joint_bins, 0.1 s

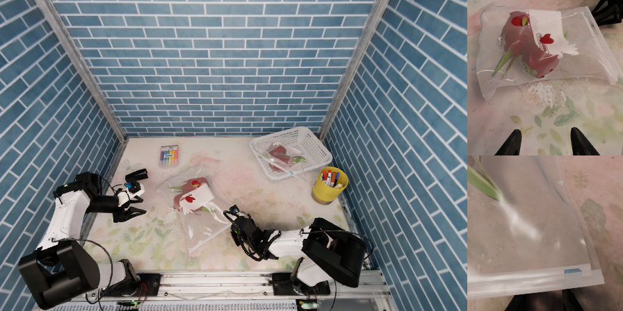R joints 55 83 20 16 18 16, 217 -78 14, 62 36 -70, 53 -85 3, 35. L joints 24 75 58 -74 44 89, 231 280 164, 28 -64 -72, -90 -43 2, 51. Camera -126 -62 889, 64 0 -77, -1 -100 0

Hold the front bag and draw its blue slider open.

127 118 129 124 125 124 94 128 128 128 128 128 128 135
